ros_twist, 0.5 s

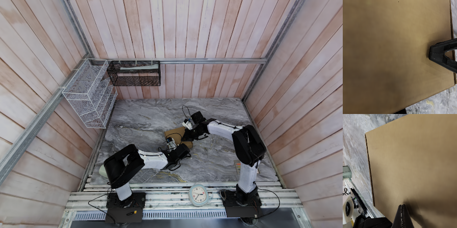R 328 -11 64, -3 67 -74, 22 -72 -66, 0. L 260 4 30, 60 -29 -75, 25 -82 52, 0. Camera -121 61 878, 64 0 -77, -1 -100 -1

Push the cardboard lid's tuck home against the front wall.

right_twist: {linear: {x: 0.000, y: 0.000, z: 0.000}, angular: {x: 0.00, y: 0.00, z: 0.00}}
right_gripper: {position: 0.000}
left_twist: {linear: {x: 0.003, y: 0.003, z: 0.001}, angular: {x: 0.00, y: 0.00, z: 0.02}}
left_gripper: {position: 0.000}
